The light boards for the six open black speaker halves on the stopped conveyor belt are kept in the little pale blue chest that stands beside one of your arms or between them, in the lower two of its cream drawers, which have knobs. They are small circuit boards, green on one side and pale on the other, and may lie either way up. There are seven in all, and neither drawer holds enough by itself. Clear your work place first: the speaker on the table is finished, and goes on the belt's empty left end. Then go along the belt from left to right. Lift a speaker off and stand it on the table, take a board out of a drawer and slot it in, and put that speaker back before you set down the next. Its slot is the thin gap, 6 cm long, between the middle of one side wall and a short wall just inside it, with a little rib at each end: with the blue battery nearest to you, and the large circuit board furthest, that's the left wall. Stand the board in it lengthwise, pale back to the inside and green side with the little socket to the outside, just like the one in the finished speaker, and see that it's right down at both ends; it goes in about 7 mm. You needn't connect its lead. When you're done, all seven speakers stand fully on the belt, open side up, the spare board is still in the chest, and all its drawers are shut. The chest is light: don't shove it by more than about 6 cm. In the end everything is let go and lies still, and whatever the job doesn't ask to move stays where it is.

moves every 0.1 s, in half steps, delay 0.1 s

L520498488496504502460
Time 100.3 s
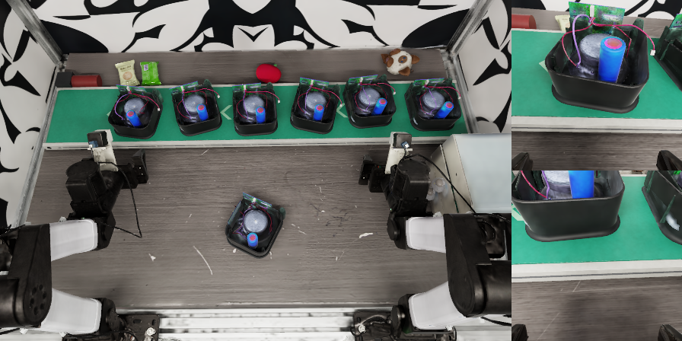C566 R571714352504549587600497497086 L412707352501544590600494502086

L541496479493506502460
L562494465489510504460
L571488457486510504474
L568494452482508506484
L564502447479504506500
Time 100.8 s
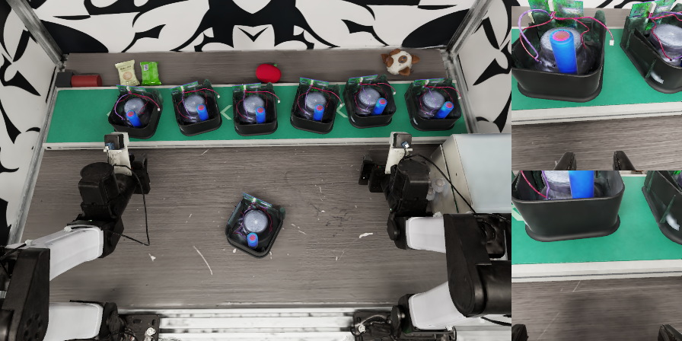C566 R571714352504549587600497497086 L424705348508547588600496493024

L562510447476504507500
L560510446476502507500
L533506463483498504500
L535496469486498504500
L544486471488498505500
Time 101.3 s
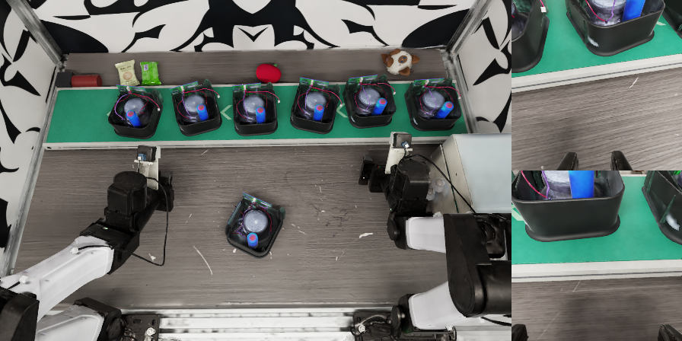C566 R571714352504549587600497497086 L439707338513558580599499484022

L559478469488502505500
L545478477493500502500
L536482475490498502500
L540486470488496505500
L560480464488502505500
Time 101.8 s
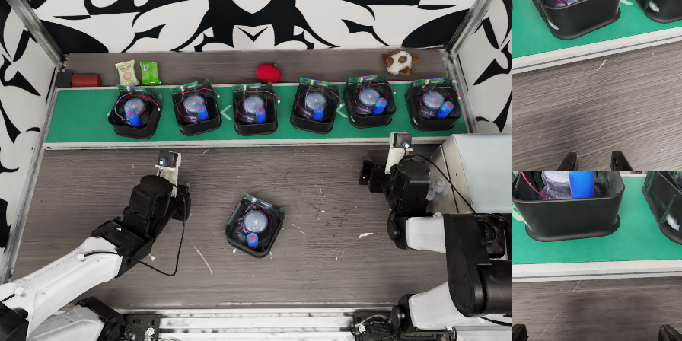C566 R571714352504549587600497497086 L450707331516565574598501478022

L545480477492500504500
L536488475489496504500
L540494470485496506500
L559492463484502507500
L543490473489500504500
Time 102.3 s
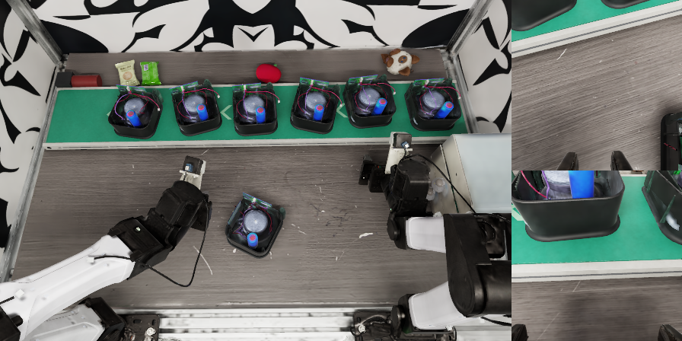C566 R571714352504549587600497497086 L463704325519571568596502472022

L537492474488498505500
L541496469486498507500
L560492464485502509500
L546490473489500507500
L540492473489500507500
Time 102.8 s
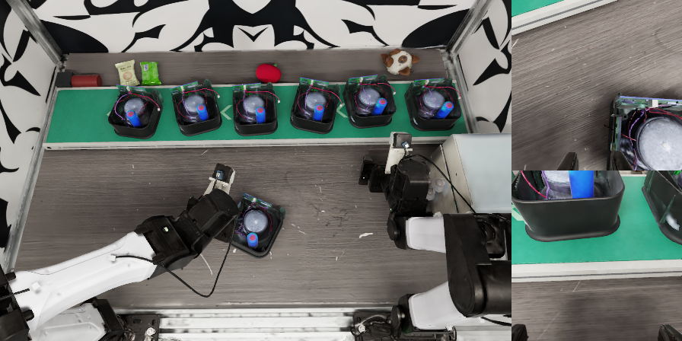C566 R571714352504549587600497497086 L477703317522577560593501464022

L541494469488500508500
L557492462485502509500
L544492471489502507500
L537492474489500507500
L533496473488500508500
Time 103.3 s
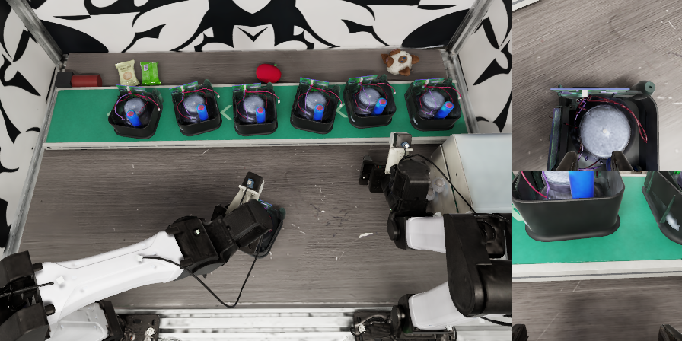C566 R571714352504549587600497497086 L489702311523582553591501459022

L541496472486502507500
L541494472488504505500
L529496474489502507500
L519498480491500505500
L517498483491500505500
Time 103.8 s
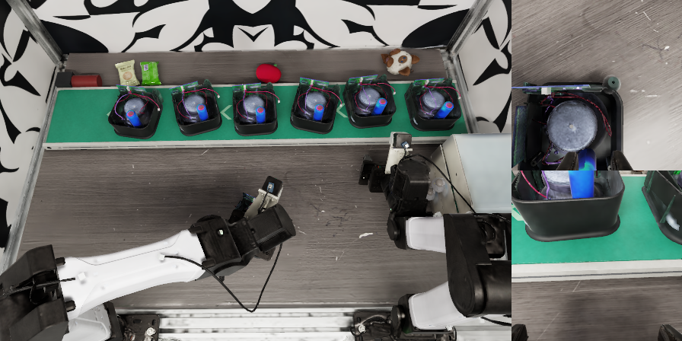C566 R571714352504549587600497497086 L497701307522585548590501456022

L513498485493500505500
L513498487493500505500
L512498489495500503500
L513496490495500503500
L513496490495500503500
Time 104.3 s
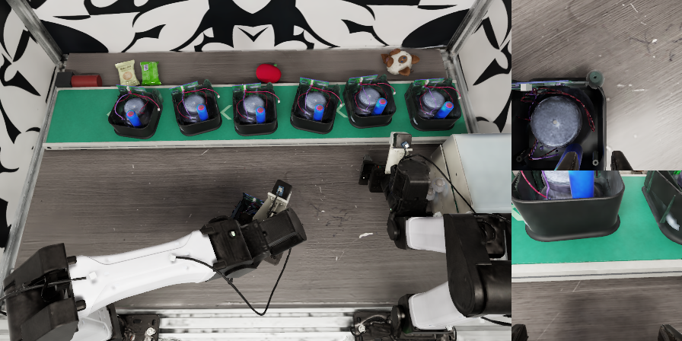C566 R571714352504549587600497497086 L500701304521587545589501455022

L509496492
L502498494
L498498496
hold
hold
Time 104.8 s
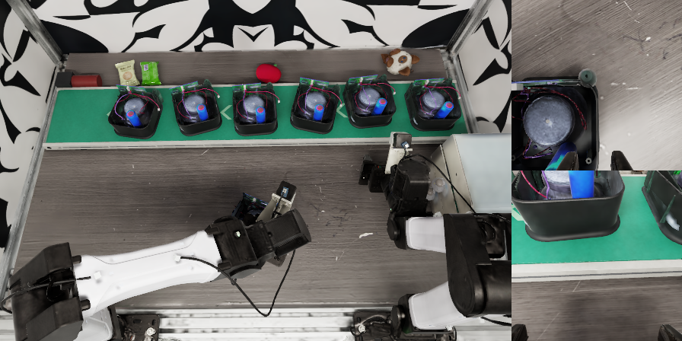C566 R571714352504549587600497497086 L502701303521588543589501454022

hold
hold
hold
hold
hold
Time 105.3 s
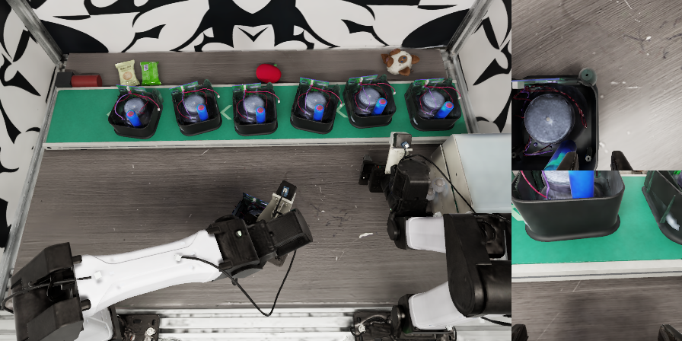C566 R571714352504549587600497497086 L502700303520588543589502455022

hold
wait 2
L504518501
L507538501
L507554501
L503562500
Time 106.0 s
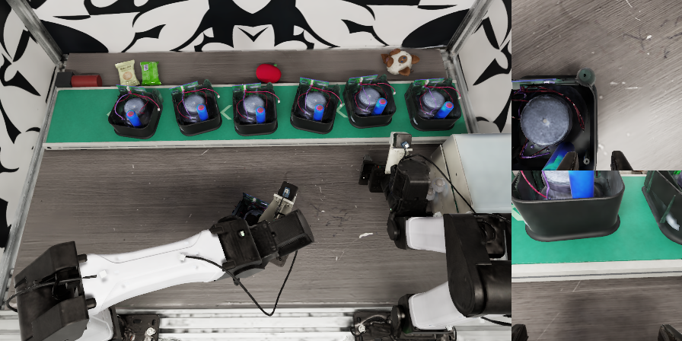C566 R571714352504549587600497497086 L502703303520588543589502455022

L500558500
L504542501
L504534501
L502530501
L497530500
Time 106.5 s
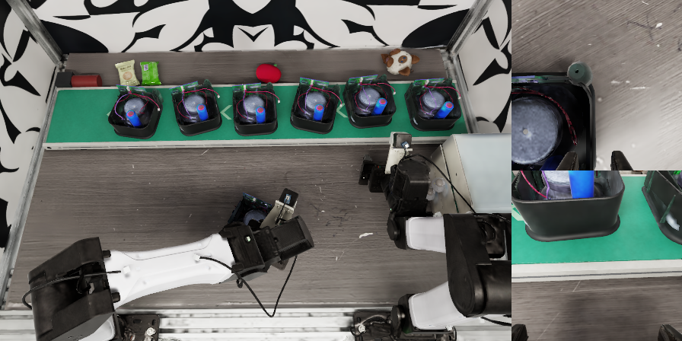C566 R571714352504549587600497497086 L503711303520588542589502455022

L496530499
L496526499
L496526499
L494528498
L494526498
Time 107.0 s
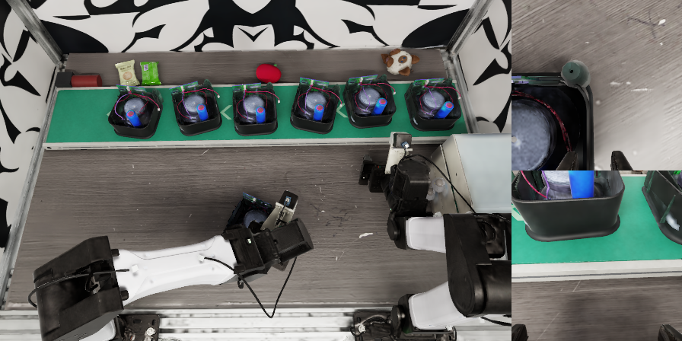C566 R571714352504549587600497497086 L504714303520588543589501455022

L491522498
L493516499
L491514498
L491514498
L490514497
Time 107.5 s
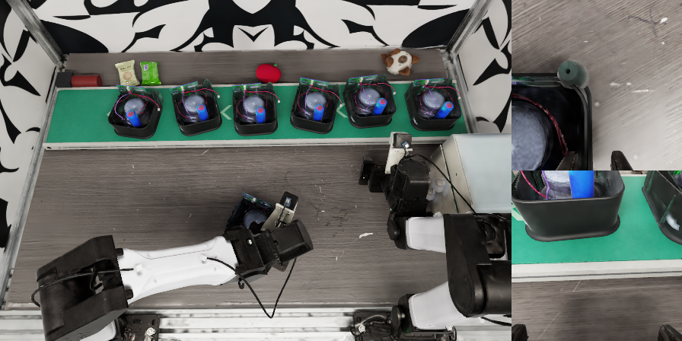C566 R571714352504549587600497497086 L504716303521588543589501455022

L491510498
L497504500
hold
hold
hold
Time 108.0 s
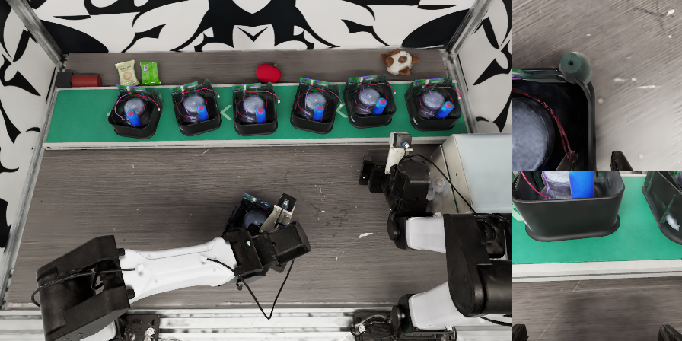C566 R571714352504549587600497497086 L503717303520588543589502455022

hold
hold
L498500499500502500478
L498500499500502500478
L498500499500502500493
hold
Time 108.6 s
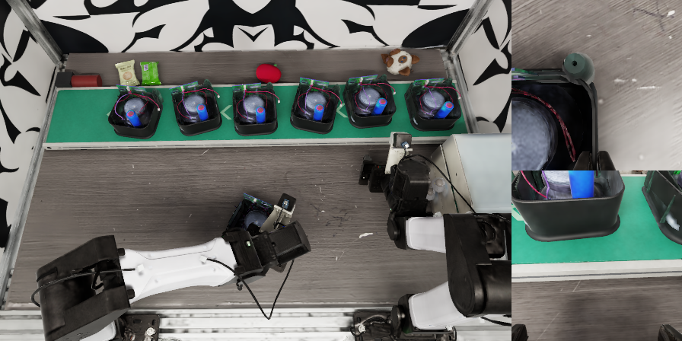C566 R571714352504549587600497497086 L503717303520588543589502455003

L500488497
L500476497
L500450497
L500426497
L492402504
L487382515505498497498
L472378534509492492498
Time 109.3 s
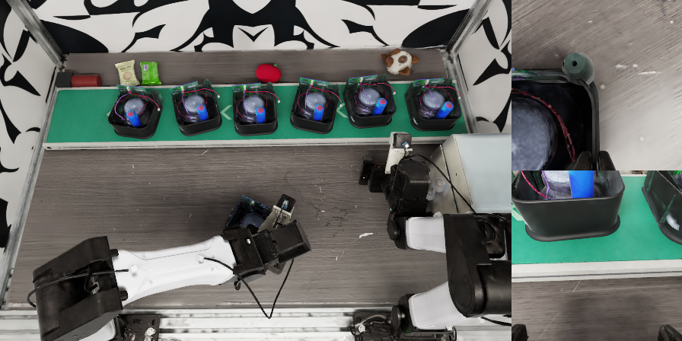C566 R571714352504549587600497497086 L501714301517591538589503454003

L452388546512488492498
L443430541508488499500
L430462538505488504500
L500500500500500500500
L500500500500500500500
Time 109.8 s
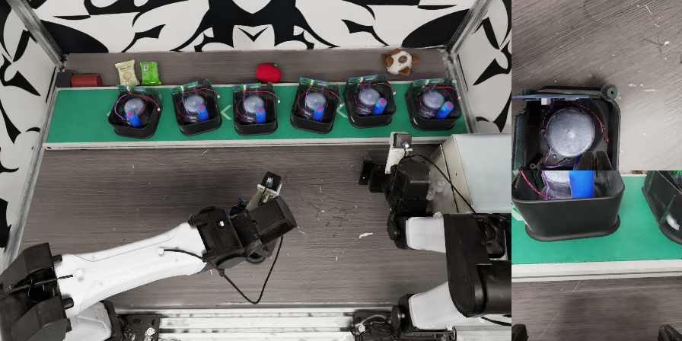C566 R571714352504549587600497497086 L495699307520588542591499459000

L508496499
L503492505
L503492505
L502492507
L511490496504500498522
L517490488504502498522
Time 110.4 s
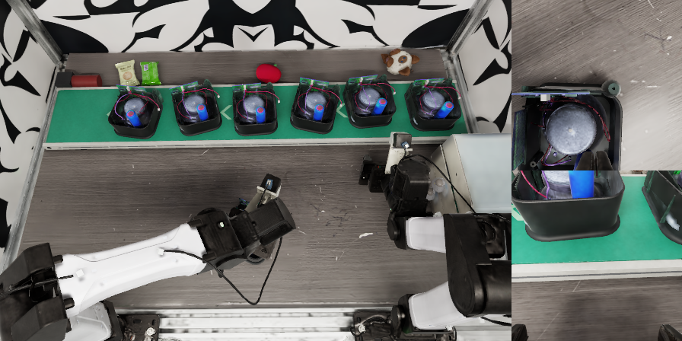C566 R571714352504549587600497497086 L495700306520589541591499458003

L521488484504504498515
L517488488
L515488494
L514488496506498499500
L517488496507498501500
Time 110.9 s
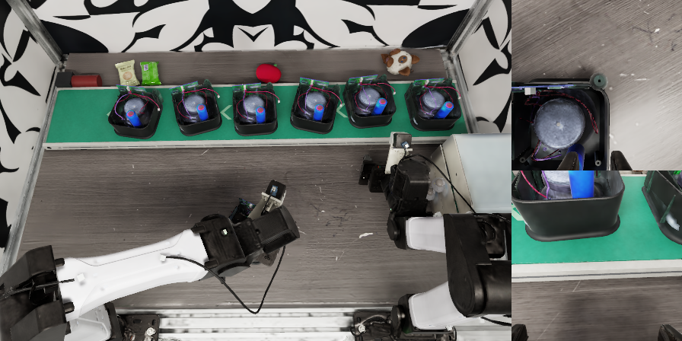C566 R571714352504549587600497497086 L497700303522589541589499455021

L516486493506500502500
L515486494506500502500
L510488498
L504490501
L502490504
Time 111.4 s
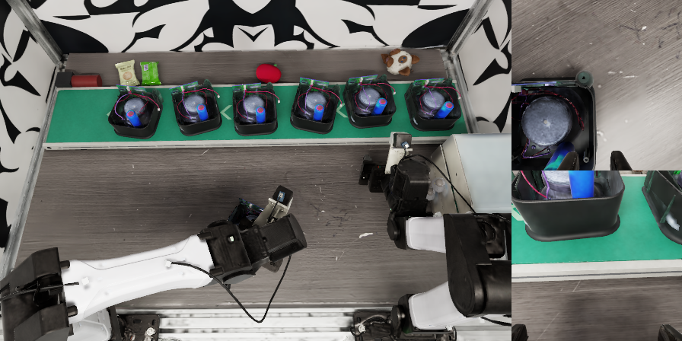C566 R571714352504549587600497497086 L500700300522588541588500453021

L501490508504496501500
L501490508
L501492506
L500496503
hold
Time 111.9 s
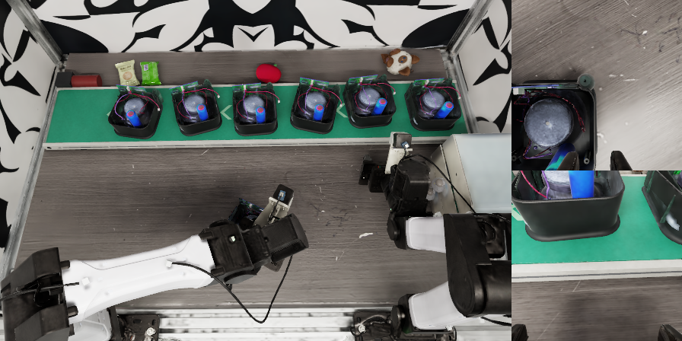C566 R571714352504549587600497497086 L500699301522588543589501454021

hold
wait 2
L501520498
L503538497
L503558497
L500570497
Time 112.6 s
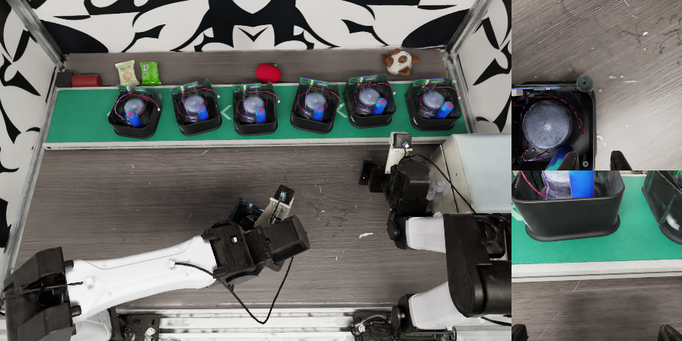C566 R571714352504549587600497497086 L501701301521588543589501454021

L501564498
L504546501
L504534501
L504530501
L501530498
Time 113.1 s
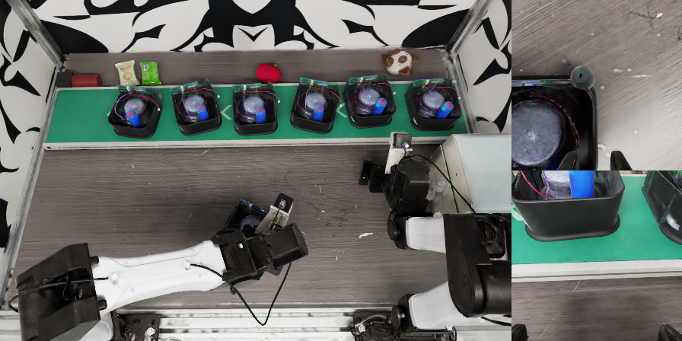C566 R571714352504549587600497497086 L501710301520588543589502454021

L498532499
L497528497
L497528497
L497528497
L494526498
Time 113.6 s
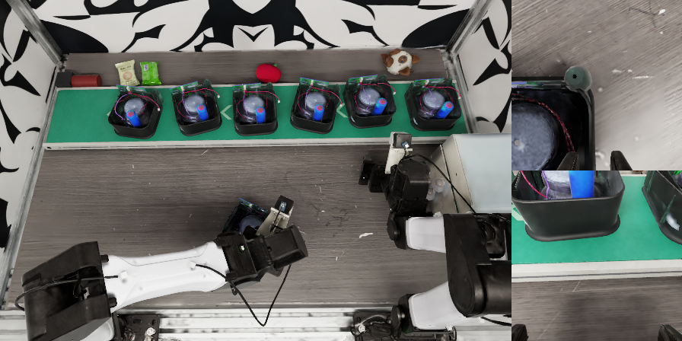C566 R571714352504549587600497497086 L501713301521588543589501454021

L493520496
L494514498
L494512498
L493514496
L493514496
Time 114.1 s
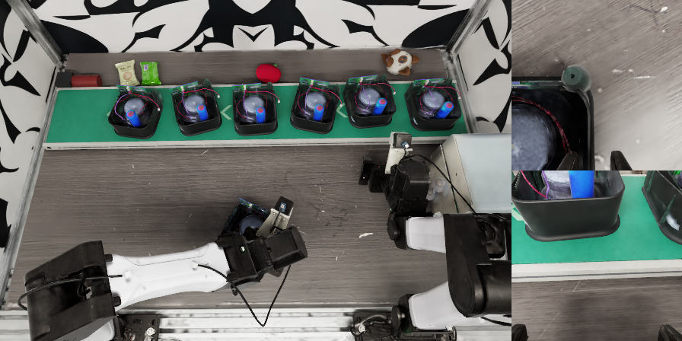C566 R571714352504549587600497497086 L501715301521587543589501454021

L494512498
L498506499
hold
hold
hold
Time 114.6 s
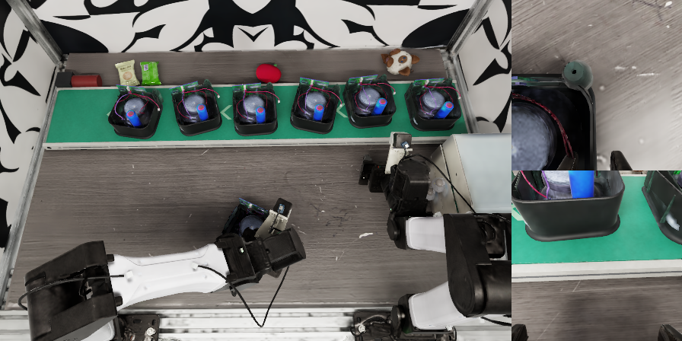C566 R571714352504549587600497497086 L501716301521587543589501454021

hold
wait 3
L498500499500500500479
L498500499500500500479
L498500499500500500493
hold
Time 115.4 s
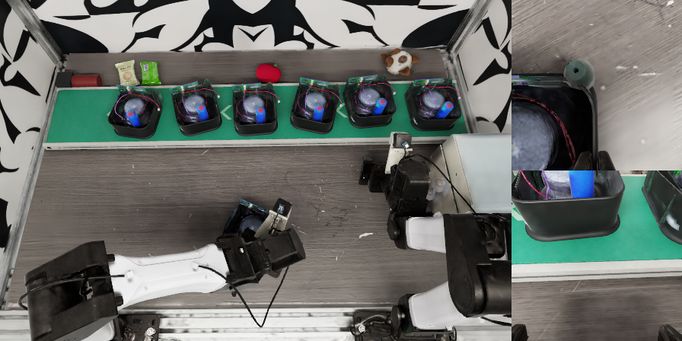C566 R571714352504549587600497497086 L501716301521587544589501454003

L500488497
L498474499
L498450499
L500426497
L493400505
L491380514505498494498
L476374532509492489498
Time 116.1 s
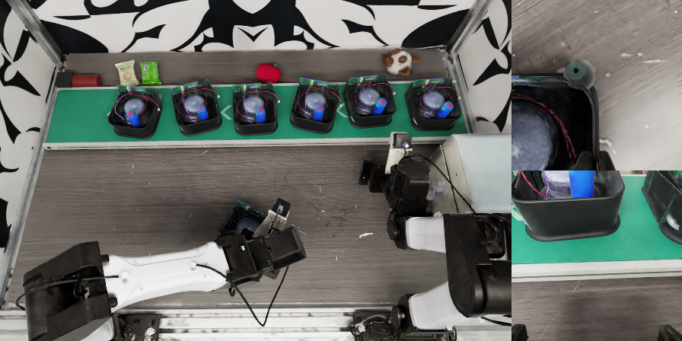C566 R571714352504549587600497497086 L498713299517590539589504454003

L459382544509488489498
L456408544509488492498
L445426545509488495498
L442432546511490493498
L434434552511490493498
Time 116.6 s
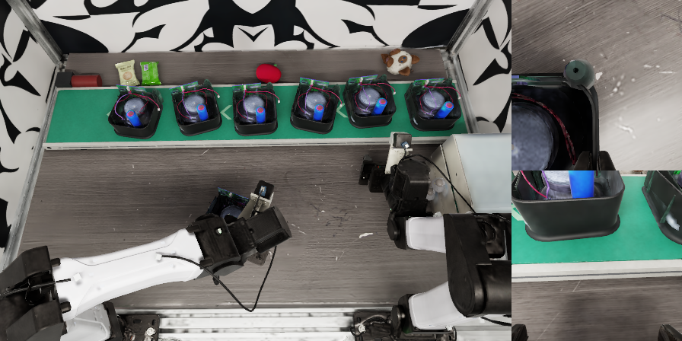C566 R571714352504549587600497497086 L490702303515590540592502461003

L423438556512488495498
L421444552511488496498
L423446550511490496498
L424446549511490496498
L424444552511490496498
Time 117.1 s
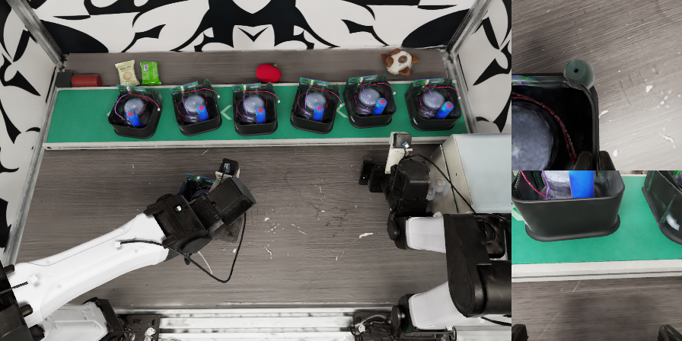C566 R571714352504549587600497497086 L475697312511590542596501472003

L423444550511490496498
L424446549511492496498
L422448548513492497498
L424450546513494497498
L424452546513496497498
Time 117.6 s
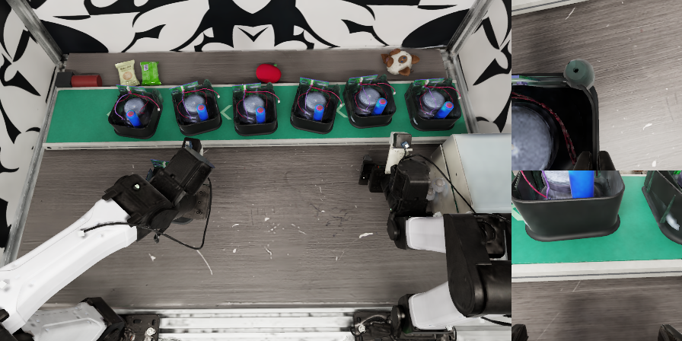C566 R571714352504549587600497497086 L458693321506590542599501483003

L424452546513496497498
L424452546515498497498
L424452546515500497498
L424450549517502498498
L425450550517502498498
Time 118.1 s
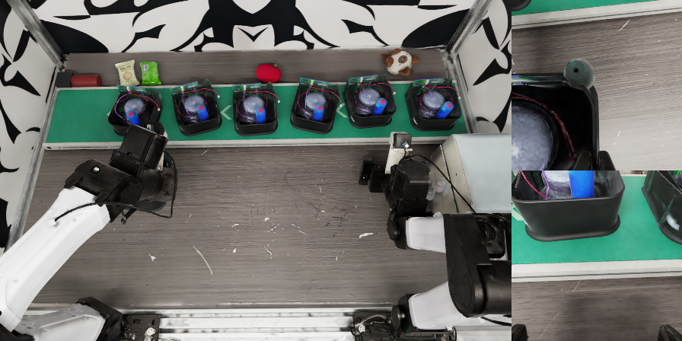C566 R571714352504549587600497497086 L441692328503591541600500492003

L427448554517504498498
L431444559520504498498
L430440567520506498498
L432438574521506499498
L431436578523508501498
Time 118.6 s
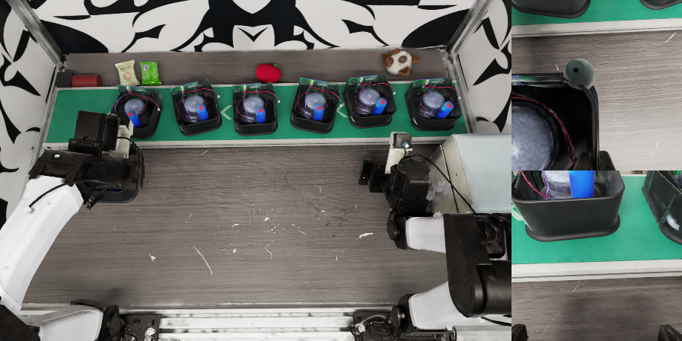C566 R571714352504549587600497497086 L424692333502592539600499497003

L431436578523508501498
L431436578522510502498
L428436578522508502498
L428438578522508502498
L432446584523508503498
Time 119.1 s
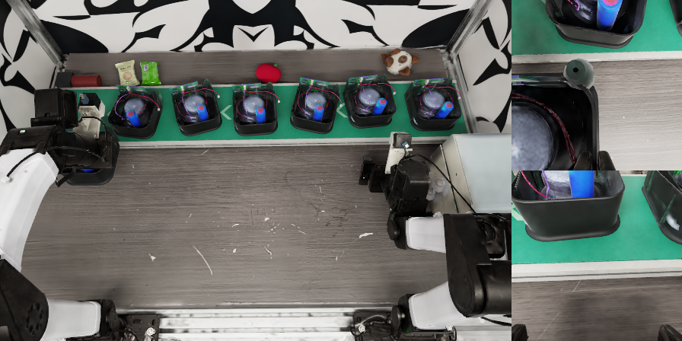C566 R571714352504549587600497497086 L409690343503592539600497499003

L436452590522508505498
L446456588522508505498
L455462595522506505498
L460466602525504505498
L461470608525502505498
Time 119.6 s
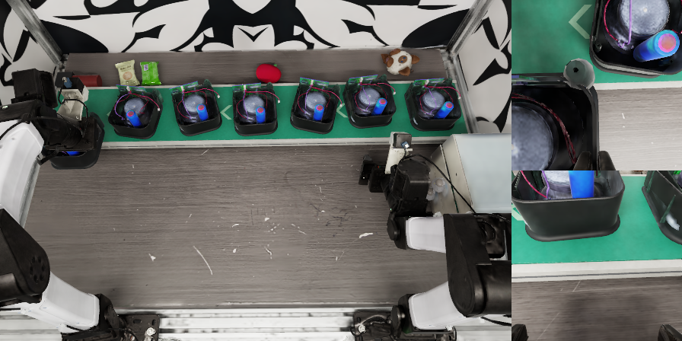C566 R571714352504549587600497497086 L399693354503593538600497499003

L462474613526502506498
L462474616528500507498
L462472619528500507498
L463472617528500507498
L464470610528498507498
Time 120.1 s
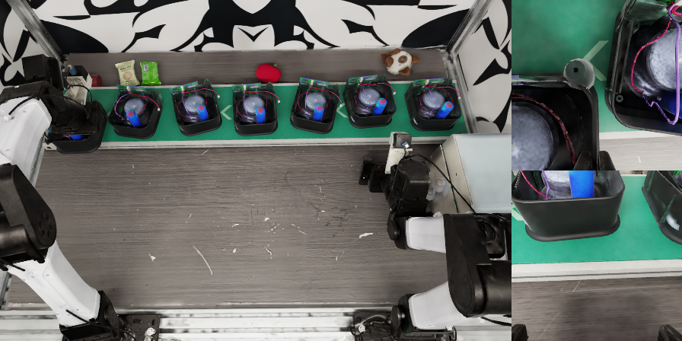C566 R571714352504549587600497497086 L394701369503593536600496500003

L466464591528498507498
L472464575526498506498
L474464567526498506498
L475460559526498506498
L478468552525498505498
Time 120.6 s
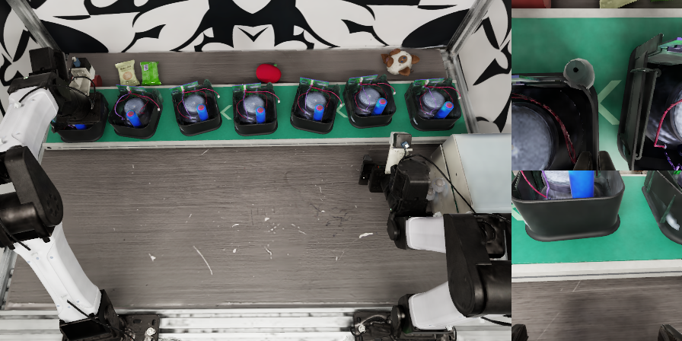C566 R571714352504549587600497497086 L392706378503592539600497500003

L480474543522498505498
L481476539520498504498
L482480534517498504498
L483486530516498503498
L484490529516498503498
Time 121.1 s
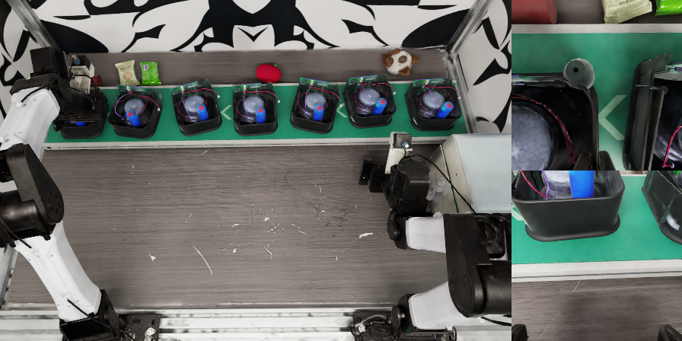C566 R571714352504549587600497497086 L391707381501591542600498500003

L486492527513500503498
L487496523512500502498
L488494521512500502498
L488494518510500500498
L490492515507500501498
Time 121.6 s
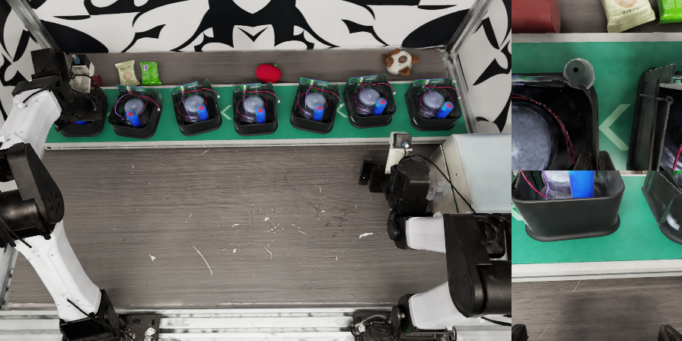C566 R571714352504549587600497497086 L391708383500589545600499501003

L490492512507500501498
L490492512507500501498
L490492512507500501498
L490490512507500501498
L493490512
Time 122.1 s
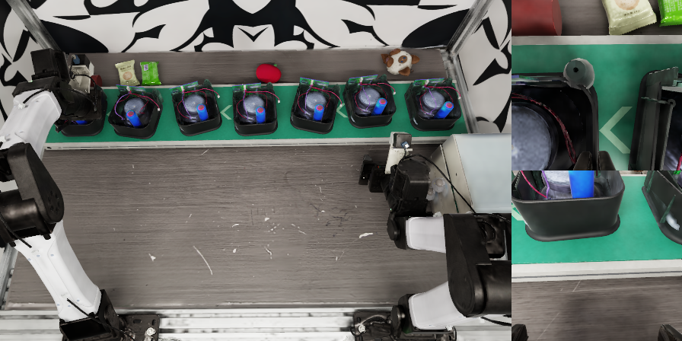C566 R571714352504549587600497497086 L390708383500589546600499501003

L495490509
L498490509
L499490507
L501490506
L501490506
L501492506
L501492506
L501492506
L499492504
L499492504
L499492504
L499492504
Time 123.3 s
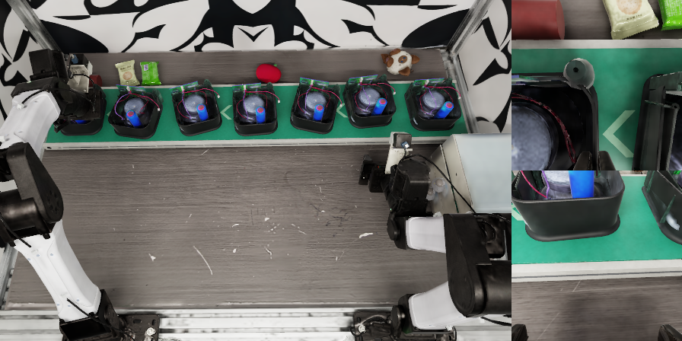C566 R571714352504549587600497497086 L390708384501588547600499501003

L499492504
L499494504
L497494503
L497494503
L499494502
L499494502
L499494502
R503498497500508500465 L499498502
R506496492498516499465 L499502502
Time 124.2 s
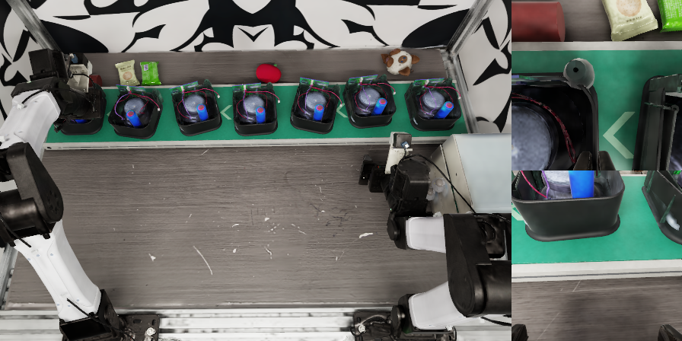C566 R571714352505549587600497496078 L390708384501588547600499501003

R511492486498530499482 L499504502
R519486480498544499500 L500508500
R527482476498554499500 L501510498500500500515
R536482472498560499500 L500510497498500499515
R540482473497564497500 L501512493496500499511
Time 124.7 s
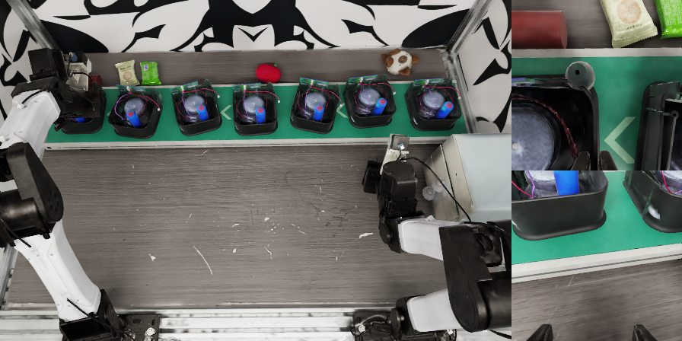C566 R571713349520551584598495480051 L389707386500587550600500501011

R543478473498566499500 L505518481490498497500
R543478470498568496500 L506510477487498497500
R544480466498568496500 L508500478487498497500
R542480462497568495500 L509478479488498495500
R543484457497568495500 L511462480488498495500
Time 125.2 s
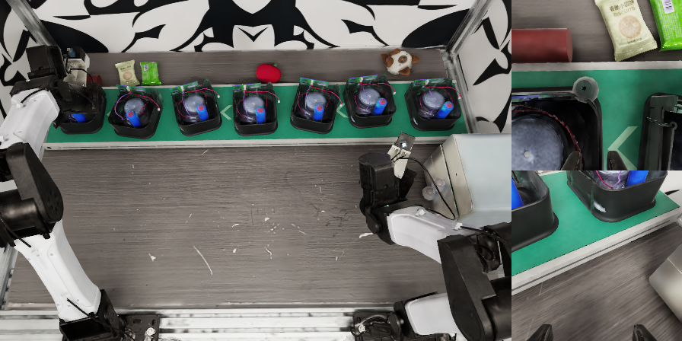C566 R574709346547551572586493449051 L388704388498585553600501501017

R541488453495566493500 L512458476487498494500
R543496447492566491500 L514460470484498495500
R541496443490566490500 L515476466482500493500
R540490442490564490500 L515488463482500493500
R538486441490564487500 L515504463482500493500
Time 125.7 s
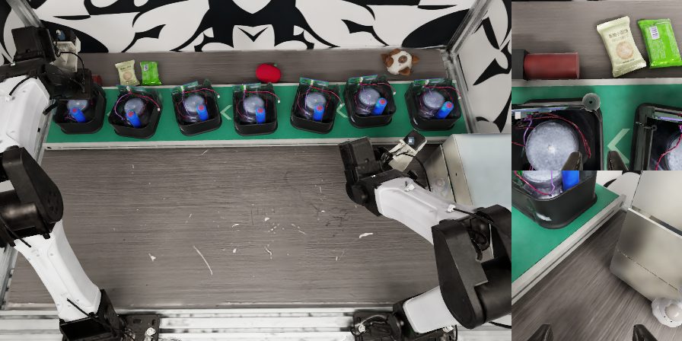C566 R578706343569553550562493421051 L388693390498584554600502501017

R538484438490562487500 L514512465482498493500
R536482437489560485500 L513514469484498495500
R538478435487556484500 L512510473487498494500
R534478443488544483500 L513512475488500495500
R532478446488538483500 L513514475488500495500
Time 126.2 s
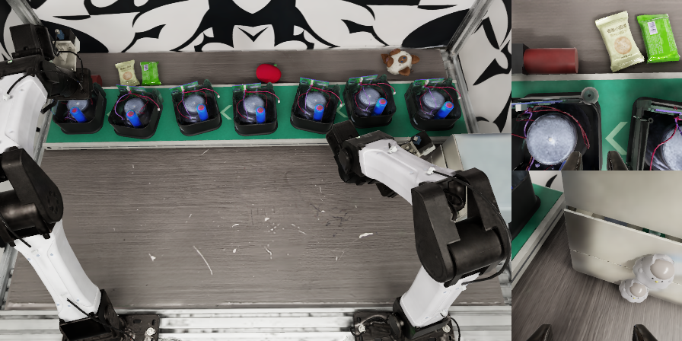C566 R581705338581554522531492405051 L388692388499586552600501501017

R529478449489536485500 L511512478490500497500
R530476454487536487500 L510508482493500496500
R525480461488528490500 L507506488
R521482458485526490500 L505504491
R519484458484526492500 L504504495
